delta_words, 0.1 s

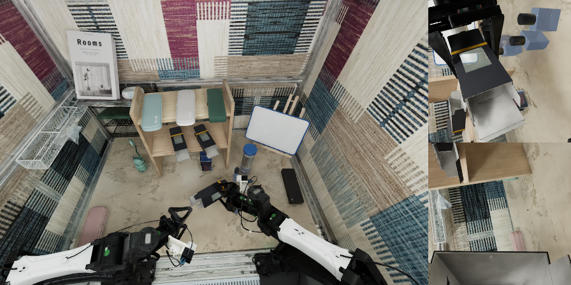R 14 694 322, -82 24 52, 17 97 -19, 61. L -101 661 201, 66 41 63, -26 91 -33, 92. Camera 900, 0 77 64, 100 0 0

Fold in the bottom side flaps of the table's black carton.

R right 1 up 27 away 4 tipnear 1 cw 2 tipleft 10 close 3 L right 37 up 22 away 10 tipaway 7 ccw 2 tipright 16
